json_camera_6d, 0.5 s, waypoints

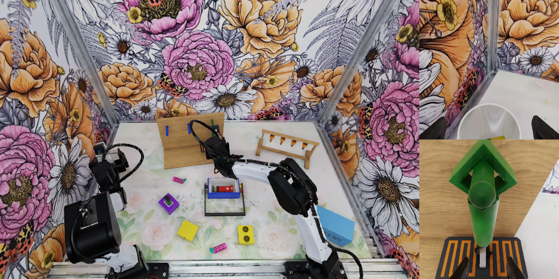R 24 15 1000, -11 -41 91, 99 -13 6, 35. L -406 60 876, -39 -60 70, 92 -30 26, 81. Camera 880, 0 -65 -76
{"right": {"position": [0.024, 0.015, 1.000], "rotation": [-0.098, -0.902, -0.420, 0.989, -0.134, 0.058], "gripper": 0.035}, "left": {"position": [-0.406, 0.060, 0.876], "rotation": [-0.053, -0.740, -0.671, 0.919, -0.299, 0.258], "gripper": 0.081}}

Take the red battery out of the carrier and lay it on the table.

{"right": {"position": [0.024, 0.012, 0.967], "rotation": [-0.050, -0.889, -0.455, 0.990, -0.103, 0.093], "gripper": 0.036}, "left": {"position": [-0.406, 0.060, 0.876], "rotation": [-0.053, -0.741, -0.669, 0.918, -0.300, 0.259], "gripper": 0.080}}
